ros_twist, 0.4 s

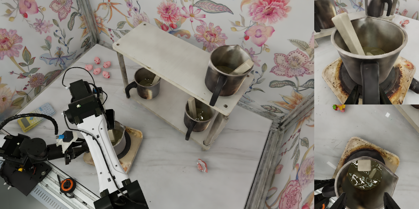R 254 43 218, 29 21 -94, 60 -80 1, 49. L 174 94 115, 74 -57 -34, -61 -79 -2, 26. Camera 51 -301 880, 47 28 -84, 51 -86 0

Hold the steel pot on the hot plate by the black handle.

right_twist: {linear: {x: 0.000, y: 0.000, z: 0.001}, angular: {x: 0.00, y: 0.00, z: 0.00}}
right_gripper: {position: 0.050}
left_twist: {linear: {x: 0.008, y: -0.010, z: -0.002}, angular: {x: 0.01, y: 0.01, z: 0.00}}
left_gripper: {position: 0.025}
